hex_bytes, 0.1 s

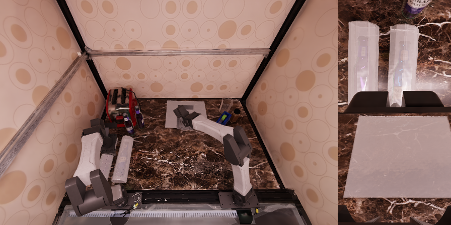R 100 800 537, 4 78 62, 100 -1 -4, 50. L -305 761 331, 7 96 26, 99 -9 6, 0. Camera 876, 0 77 64, 100 0 0

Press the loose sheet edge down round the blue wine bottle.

80080080080080080053B7FA7D68547E780B818FFF
